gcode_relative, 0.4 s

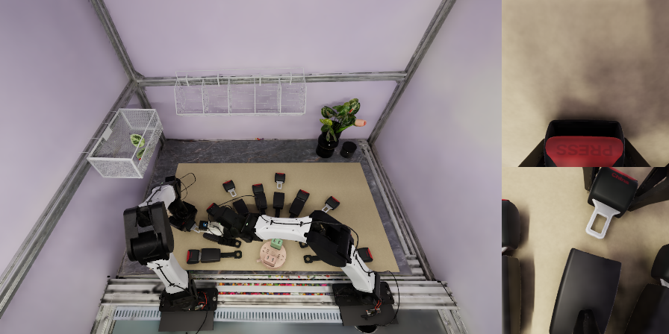R 223 215 44, 21 60 -77, 98 -13 16, 0. L 279 348 22, -7 -9 -99, 87 -50 -1, 51. Camera -111 69 912, 61 0 -79, -3 -100 -2

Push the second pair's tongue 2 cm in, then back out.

T1 G91 G1 X-0.3 Y0.4 Z-0.3 A0.6 B-0.3 C0.1 S0.0
T2 G91 G1 X-2.4 Y0.0 Z1.3 A0.1 B-0.2 C5.2 S33.8
